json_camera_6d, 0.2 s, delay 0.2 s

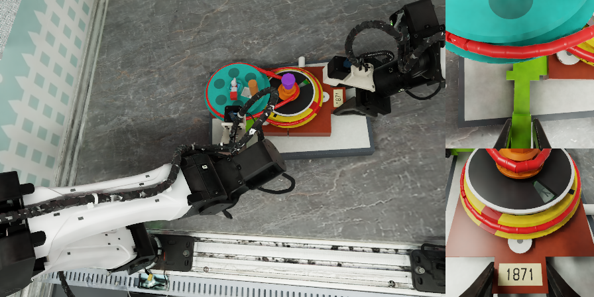R 242 -102 696, -56 21 80, 7 -95 30, 50. L 39 17 695, 21 -26 94, 98 3 -21, 18. Camera 712, -20 -31 -93
{"right": {"position": [0.242, -0.102, 0.696], "rotation": [-0.825, -0.228, -0.517, 0.074, -0.951, 0.301], "gripper": 0.050}, "left": {"position": [0.039, 0.017, 0.695], "rotation": [-0.022, -0.965, -0.260, 0.977, 0.034, -0.210], "gripper": 0.018}}

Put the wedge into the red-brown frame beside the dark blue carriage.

{"right": {"position": [0.238, -0.073, 0.695], "rotation": [-0.824, -0.223, -0.520, 0.011, -0.925, 0.380], "gripper": 0.009}, "left": {"position": [0.043, -0.013, 0.685], "rotation": [-0.109, -0.933, -0.342, 0.973, -0.029, -0.230], "gripper": 0.000}}
